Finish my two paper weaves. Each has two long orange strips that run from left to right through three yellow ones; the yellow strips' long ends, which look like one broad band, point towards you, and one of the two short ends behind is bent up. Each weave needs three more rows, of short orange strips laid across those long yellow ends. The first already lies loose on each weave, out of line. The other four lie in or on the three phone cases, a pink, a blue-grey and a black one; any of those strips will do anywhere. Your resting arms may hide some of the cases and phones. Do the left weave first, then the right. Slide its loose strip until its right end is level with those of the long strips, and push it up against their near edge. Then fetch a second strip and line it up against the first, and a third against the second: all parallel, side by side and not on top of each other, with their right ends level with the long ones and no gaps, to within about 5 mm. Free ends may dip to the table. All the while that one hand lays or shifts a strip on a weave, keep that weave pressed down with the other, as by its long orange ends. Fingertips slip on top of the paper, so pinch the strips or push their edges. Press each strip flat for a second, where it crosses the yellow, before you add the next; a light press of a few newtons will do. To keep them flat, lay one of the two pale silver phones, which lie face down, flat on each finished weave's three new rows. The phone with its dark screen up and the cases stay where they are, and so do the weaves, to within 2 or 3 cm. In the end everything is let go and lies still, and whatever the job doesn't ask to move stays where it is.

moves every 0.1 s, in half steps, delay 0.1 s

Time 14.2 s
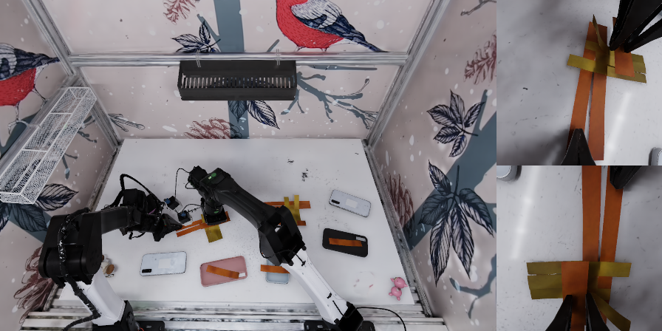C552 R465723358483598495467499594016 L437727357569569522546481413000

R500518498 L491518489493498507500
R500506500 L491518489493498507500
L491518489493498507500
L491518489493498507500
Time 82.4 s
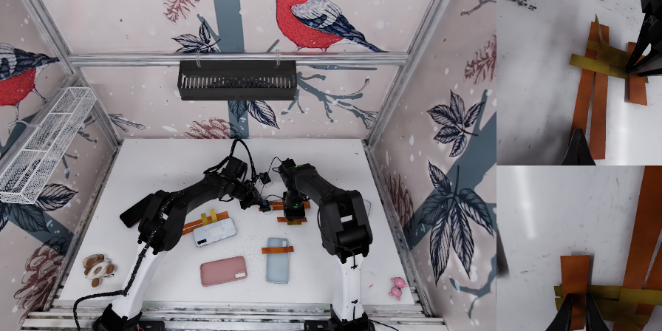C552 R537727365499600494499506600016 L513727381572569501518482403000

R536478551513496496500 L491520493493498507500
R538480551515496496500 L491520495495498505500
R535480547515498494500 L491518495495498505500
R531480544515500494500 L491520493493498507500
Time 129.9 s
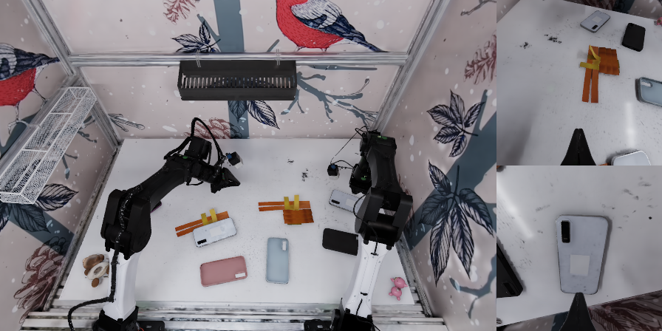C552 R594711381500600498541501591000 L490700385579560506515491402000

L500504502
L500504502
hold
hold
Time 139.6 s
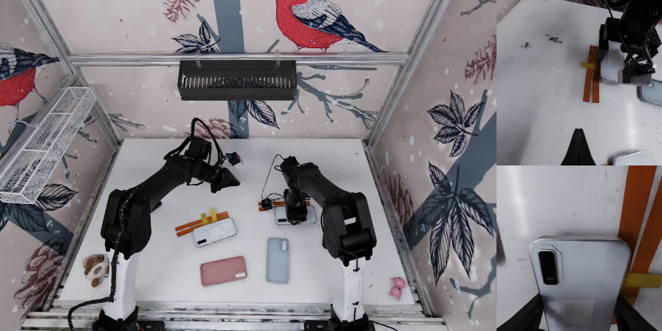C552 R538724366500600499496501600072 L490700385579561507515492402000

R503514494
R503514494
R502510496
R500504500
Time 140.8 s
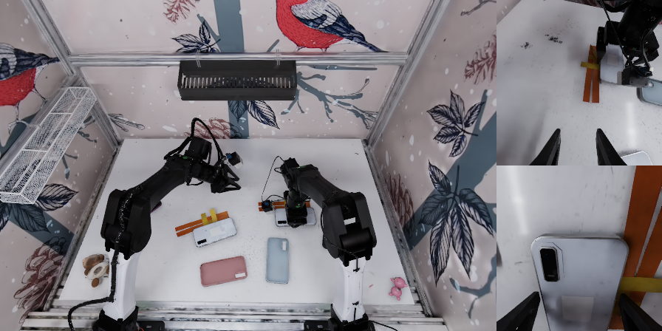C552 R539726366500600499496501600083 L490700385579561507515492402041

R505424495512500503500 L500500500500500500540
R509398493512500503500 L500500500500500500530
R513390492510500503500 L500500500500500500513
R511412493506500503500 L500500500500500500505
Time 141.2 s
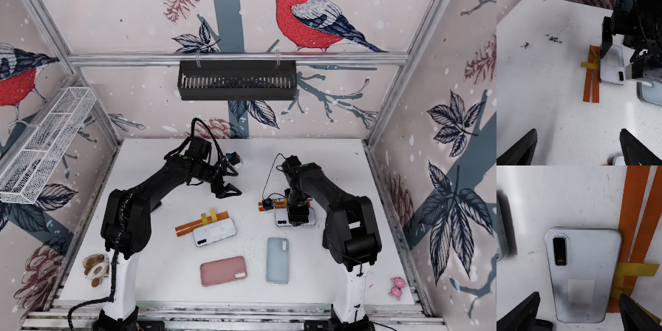C552 R539719365500600503497497600083 L490700385579561507515492402089

R511424493
R507432493
R505432495
R502434496
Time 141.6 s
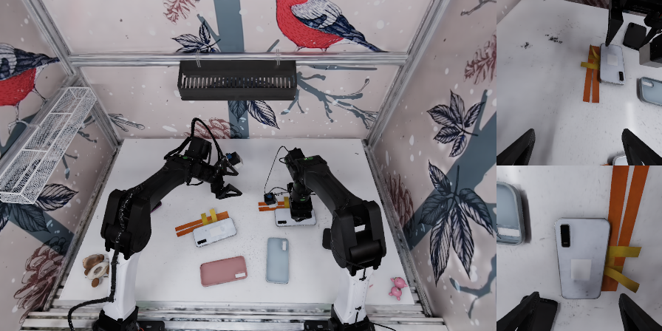C552 R540711365500600503497497600083 L490700385579561507515492402091

R503442494
R503446494
R502448496
R502448498506498503500
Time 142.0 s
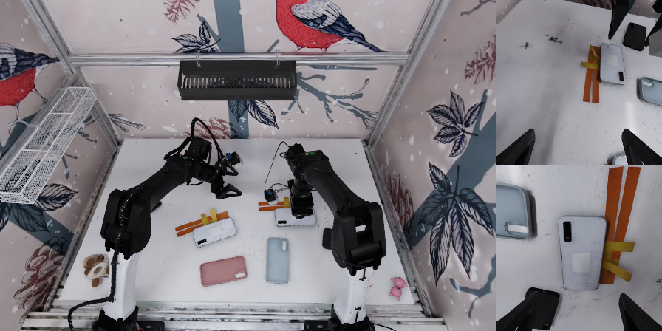C552 R540707365500600502497498600083 L490700385579561507515492402091

R502448498506498503500
R502448498506498503500
R502456498506498503500
R502462498506498503500
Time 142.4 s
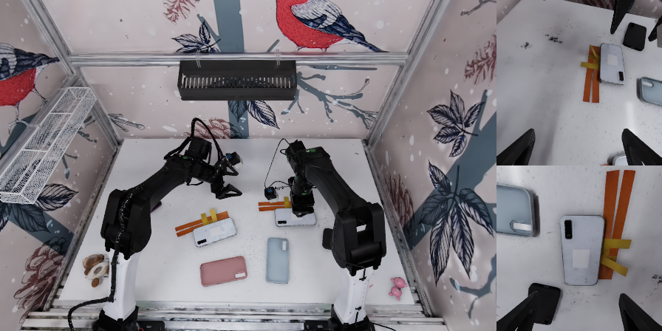C552 R540703365500600502497498600083 L490700385579561507515492402091

R502468498506498503500
R502468498506498503500
R500468500508498503500
R502468500508498503500
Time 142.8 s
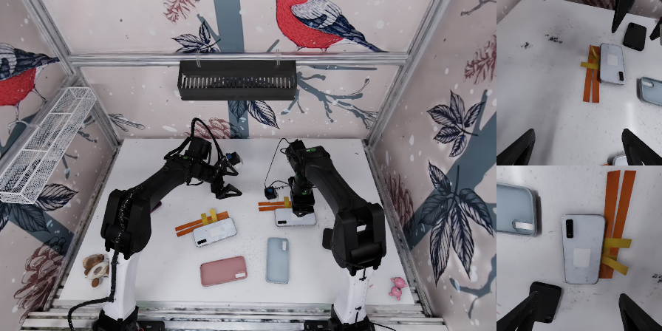C552 R540703364500600502497498600083 L490700385579561507515492402091

R500470502508498503500
R500478502
R500490502
hold
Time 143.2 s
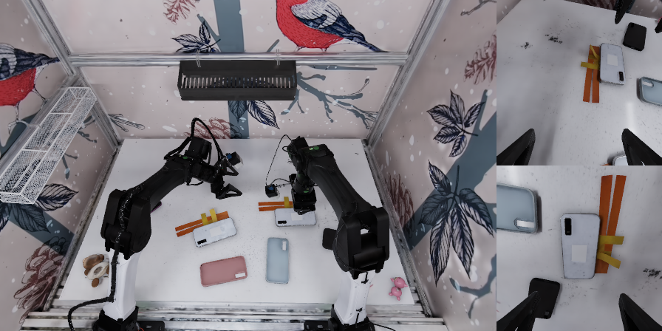C552 R540698365499600505496495600083 L490700385579561507515492402091

R500504500
R498504500
R498504500
R498504500
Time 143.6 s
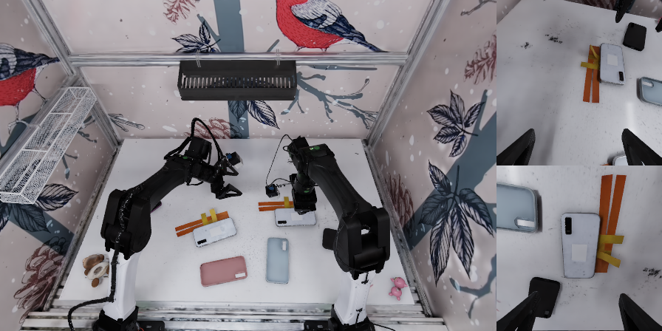C552 R541698365499600505496495600083 L490700385579561507515492402091

R498504500
R498504500
hold
hold
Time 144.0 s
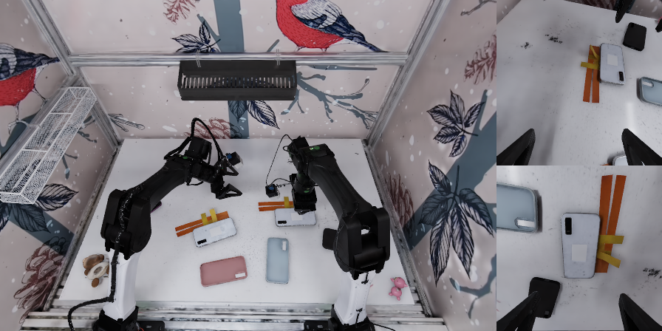C552 R541698365499600505496495600083 L490700385579561507515492402091

hold
hold
hold
hold
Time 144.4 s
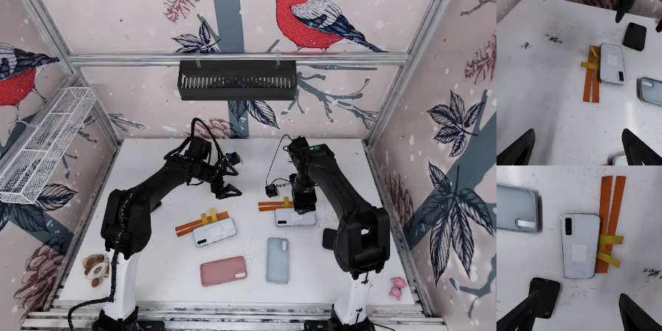C552 R540698364499600505496495600083 L490700385579561507515492402091

done
